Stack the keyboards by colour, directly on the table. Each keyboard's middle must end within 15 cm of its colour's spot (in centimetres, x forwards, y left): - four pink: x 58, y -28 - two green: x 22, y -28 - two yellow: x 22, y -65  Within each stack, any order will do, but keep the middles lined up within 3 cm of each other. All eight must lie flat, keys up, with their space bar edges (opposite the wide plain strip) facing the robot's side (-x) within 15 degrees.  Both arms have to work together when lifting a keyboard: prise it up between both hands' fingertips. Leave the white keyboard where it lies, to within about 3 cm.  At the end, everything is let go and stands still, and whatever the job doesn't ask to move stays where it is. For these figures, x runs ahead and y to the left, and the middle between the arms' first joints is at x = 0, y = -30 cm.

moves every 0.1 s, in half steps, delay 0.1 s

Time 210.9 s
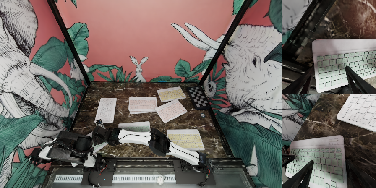C550 R428714329438573529573539556080 L392716303505595530577477560077

R506512499
R506512499
R504512498
R504512498
R506510499
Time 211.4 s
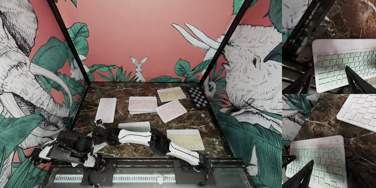C550 R428714329438573529573539556080 L392716303505595530577477560077

R506510499
R504510498
R504512498
R504510498
R499508490498500499500 L509502501500502496500
R494504484497498501500 L517502506502502494500
R488504478496496502500 L525502509503502492500
R483504478498494503500 L532502513505502489500
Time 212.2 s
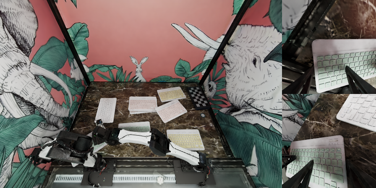C550 R428714329438573529573540556080 L392716303505595530577478560077

R482496477498494506500 L537498516506502487500
R483488475497494508500 L544496521507502485500
R485478476498494511500 L549496527510504485500
R485468479498496515500 L554496530510504485500
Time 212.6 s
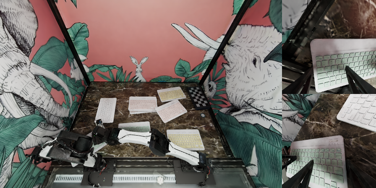C550 R427714329438573529573540555080 L393716303505596528577479560077

R489460481498498518500 L559494533512506484500
R489450484498498518500 L565494539516506482500
R495456482496498514500 L572490539515506476500
R500462481496498510500 L578488538516506472500
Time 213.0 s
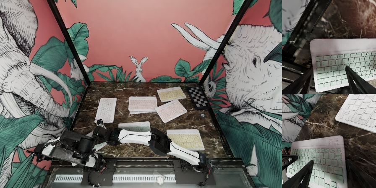C550 R428713330437572531573541554080 L393717305502597526579482559077

R500454474495494508500 L578480531516504472500
R498446466494492506500 L578472523515502469500
R490432463495490508500 L579462522516500467500
R484416459494490513500 L579454524516500467500
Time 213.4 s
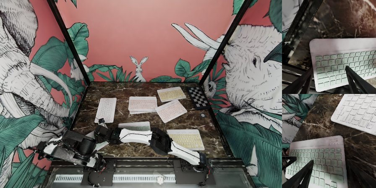C550 R431714331440573532575539552080 L396716306505597526579481558077

R485408464495492516500 L576446530517500470500
R489400469495494518500 L574440533516502472500
R482376479498498529500 L576442541517502473500
R474352488501500539500 L575444546516504475500
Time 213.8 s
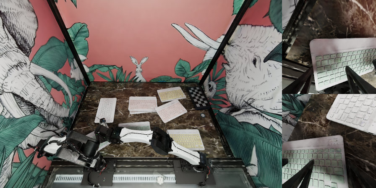C550 R434714332444577532578536551080 L399711307508596525579479557077

R465352487502498542500 L568456539517502477500
R454352483504494543500 L558466528517500477500
R446352477505492544500 L551474521515498476500
R443352473505492544500 L546476520516498479500
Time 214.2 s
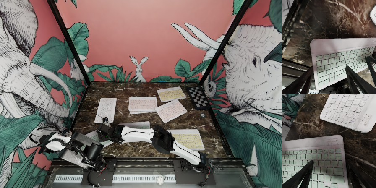C550 R438714333447578532581536547080 L402708310510596525580477555077

R443352473505492544500 L546476520516498479500
R443352473505490544500 L545478522516498479500
R443354473505490544500 L544480521516500479500
R445366474505490541500 L545484519514500478500
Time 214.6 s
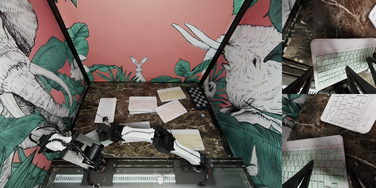C550 R438711334445577533580537547080 L402707310509596526580478556077

R459386483506494539500 L547492530515504484500
R471408489503496535500 L550498544515508488500
R483422494502500534500 L559500552515510488500
R485424502502502534500 L563502550514510485500
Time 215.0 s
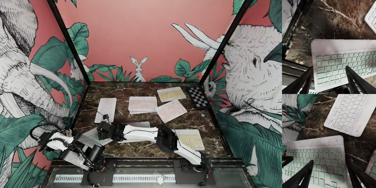C550 R440705334444575535580538546080 L402705313506596527582479553078

R482422505503502535500 L566504545512508481500
R483420508503502535500 L566502542512508481500
R482420510505504537500 L567502540511508483500
R482420510504504538500 L565500539511508483500
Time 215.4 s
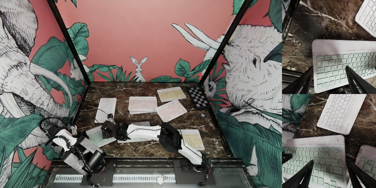C550 R447706336447576538583537542080 L407706319508596527586480547078

R481420511505504537500 L563500538511506483500
R481420511505504537500 L562502537509506482500
R480420513505504537500 L561502534508506484500
R480420513507504538500 L561502534508508484500
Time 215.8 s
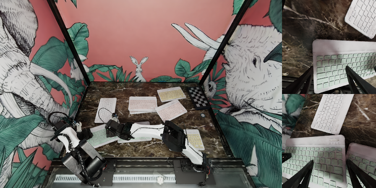C550 R453706339449576540585537537080 L413705324509596528588479543078

R480420513507504538500 L559500533510508485500
R479420515506504539500 L558502532507508485500
R479420515506504539500 L557502534507508485500
R478420517507504540500 L557502534507508485500
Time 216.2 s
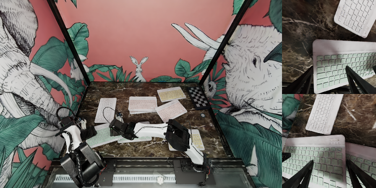C550 R460706341452576543587537533080 L418705328512595528590478538078

R476420515509504539500 L555502533506506487500
R475420517509504539500 L555504533506506487500
R477420518510504540500 L554504534506508487500
R475418520510504540500 L554504534506508487500
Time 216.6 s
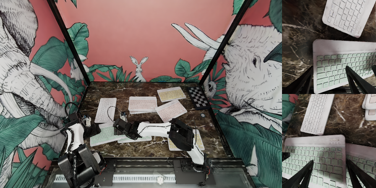C550 R466706342455577545589536528080 L424705332514595527592477533078

R477418521510506540500 L554504534506508487500
R476416523509506541500 L553502536508508488500
R478416524511506543500 L553500539508508488500
R477416525511506543500 L554498542509508489500
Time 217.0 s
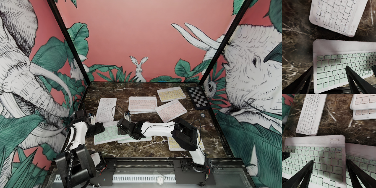C550 R473707343457577547590535524080 L431706335516596525593477529078

R478416527514508542500 L556496543511508490500
R477416528514508542500 L555490547514508490500
R480416528514508542500 L557488548514510490500
R479418529514508542500 L558488551515510488500
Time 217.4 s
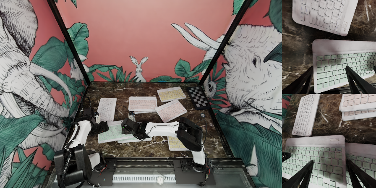C550 R480707344459577549591535520080 L437707337518596522594477525078

R482418529514508542500 L560484555516510489500
R483420530514510542500 L560480562521510490500
R486424526512510541500 L562476566524510489500
R488426526513510539500 L564474571525508490500
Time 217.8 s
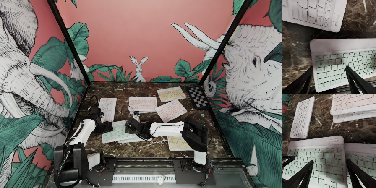C550 R487706345461576552592536516080 L445708337519597517595477521078

R489430524513508539500 L567472574526508488500
R491432525513508539500 L570470576526510488500
R494434525511508538500 L573470575527510487500
R496434526512510536500 L576468574530510486500
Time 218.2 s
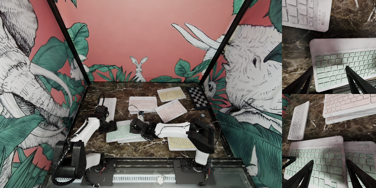C550 R495705345463576554592537511080 L452709338519597514596478517078

R499436523513510535500 L580468575531510484500
R502438523513510535500 L583468574531510484500
R505442522513510532500 L588466578530510483500
R509444523513510532500 L591464577532510483500
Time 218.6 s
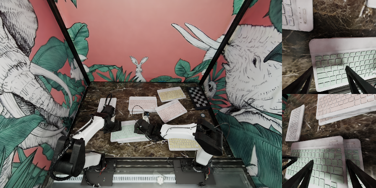C550 R503705344465576555592538508080 L460709339520597513597479512078

R506448520512510529500 L588462575532510483500
R503450518511508528500 L585462571532510480500
R486458522512506529500 L576466570532508480500
R473466523512504529500 L572470570533510478500
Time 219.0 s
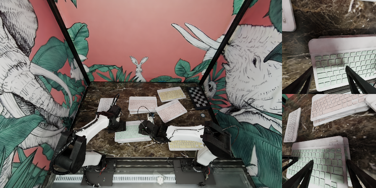C550 R510704343466575556592538504080 L467709339520597511598480507078

R467482526512504526500 L560482574535508479500
R462492530513502525500 L551492580537508479500
R469504530512504522500 L539504572535504482500
R475512529511504516500 L534508562531504484500
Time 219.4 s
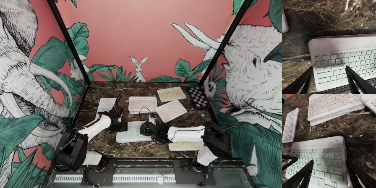C550 R512707342467575557592538503080 L469711339520597511598480506078

R477504528509504515500 L532502558529504485500
R484502525509504513500 L527498555526504488500
R491502525508504510500 L522496552525504490500
R494502525507504507500 L521496549524504492500
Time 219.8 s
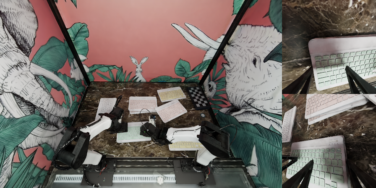C550 R512710342467575557592539503080 L469714339520597512598479506078

R498502525507506504500 L515496547523502493500
R503504525505506503500 L510494547523502493500
R508506524506506502500 L507494545522502495500
R515508524506508499500 L503494544521502497500
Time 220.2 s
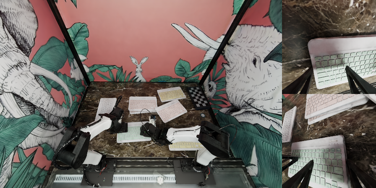C550 R512710342466574558592539503080 L469715339520597512598479506078

R520510525507508497500 L499494542520500498500
R520508525505508496500 L499494542520502498500
R520508525505508496500 L499494542520502498500
R519506526505508496500 L499494542520502498500
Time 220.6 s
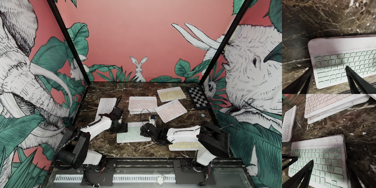C550 R512711342465575557592540504080 L469715339520597512598479506078

R519506526508508495500 L499494542520502498500
R520506525508508495500 L499494542520502498500
R520506525508508495500 L501494539520500498500
R518506521506508494500 L503494533517500499500
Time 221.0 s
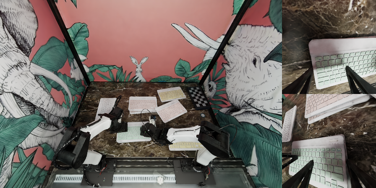C550 R512711342464574557591541504080 L469715341521597514597478505078

R517506518504506493500 L501496524512500500500
R520512510504506490500 L499496516509500501500
R518514505502504489500 L496498510
R513512499501502491500 L495500504
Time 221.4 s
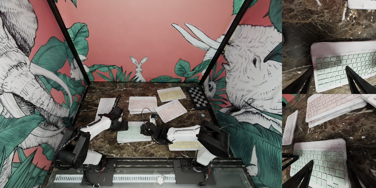C550 R513710345465572560591541503080 L470714344523595520597476502078

R509510496499500494500 L496500500
R508508495 L495502497
R506508494 L494502494
R503506495 L496502495
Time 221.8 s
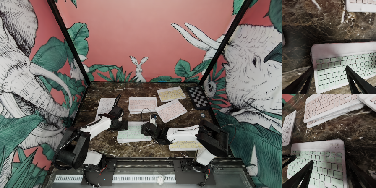C550 R514711345467572561592539502080 L470714345523595521597476502078

R502504497 L496502495
L498500496
L498500496
L498500496
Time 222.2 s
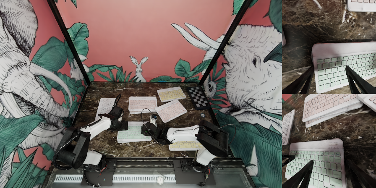C550 R514712345468573560592539502080 L469714345522595521597477502078

hold
hold
hold
hold
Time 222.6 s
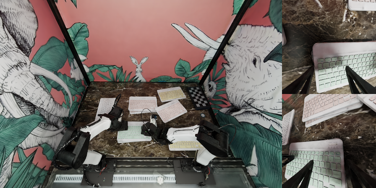C550 R514712345468573560592538502080 L469714345522595520597477503078

hold
R509496496498500499500 L493492496497500501500
R522494495498498496500 L485486490497502501500
R521478497 L483476494
R513456501501500503500 L488466500
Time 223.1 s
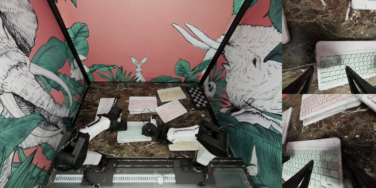C550 R517713344470575559593536502080 L467713344521596520597478504078

R520438520500494504500 L520456510499500497500
R534434536496490502500 L549444527500496496500
R550440551491486499500 L573444537502492494500
R550446551488478497500 L583456537497486493500
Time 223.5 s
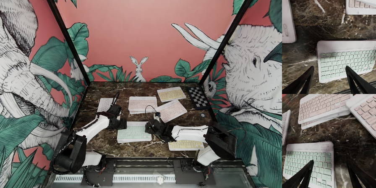C550 R523708348471577557594535501080 L469707345522596520597477503078

R548452547486472496500 L581472533493482496500
R528462527489474498500 L558482525492482497500
R528466527491472499500 L560484529495482497500
R533466530491470499500 L568486531495482497500
